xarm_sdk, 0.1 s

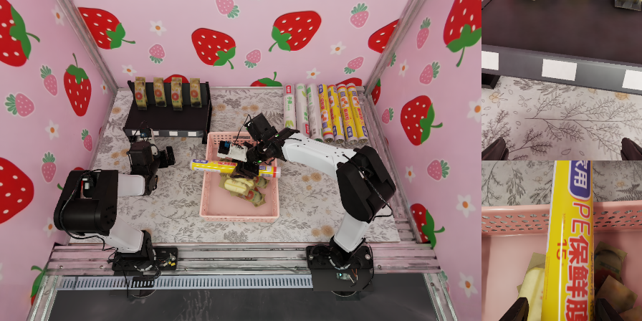R 270 23 112, 4 64 -77, 100 -8 -2, 57. L 378 318 61, 85 9 -52, 11 -99 1, 94. Camera -167 -3 889, 51 1 -86, -1 -100 -1
right.set_servo_cartesian([269.5, 22.9, 112.0, -178.7, -39.9, 84.7])
right.set_gripper_position(517)
left.set_servo_cartesian([378.2, 317.9, 61.2, 178.9, -58.8, 7.3])
left.set_gripper_position(850)

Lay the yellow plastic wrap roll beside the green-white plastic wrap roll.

right.set_servo_cartesian([274.1, 19.4, 104.5, -179.3, -38.9, 83.2])
right.set_gripper_position(437)
left.set_servo_cartesian([378.2, 317.9, 61.3, 178.9, -58.8, 7.3])
